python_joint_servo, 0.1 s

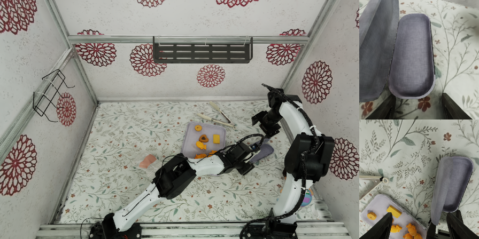R joints -7 114 103 -70 -5 54, 421 -341 134, 19 6 -98, -85 -49 -20, 75. L joints -61 149 115 -5 1 1, 316 -287 13, 35 -70 -63, -89 -45 0, 62. Camera -139 59 877, 65 -1 -76, -1 -100 0
right.servo_j([-0.123, 1.998, 1.800, -1.224, -0.094, 0.938])
right.gripper.move(0.075)
left.servo_j([-1.072, 2.608, 2.009, -0.089, 0.022, 0.023])
left.gripper.move(0.062)

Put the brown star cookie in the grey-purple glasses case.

right.servo_j([-0.115, 1.954, 1.773, -1.236, -0.071, 0.885])
right.gripper.move(0.064)
left.servo_j([-1.062, 2.468, 1.960, -0.183, -0.011, -0.006])
left.gripper.move(0.061)
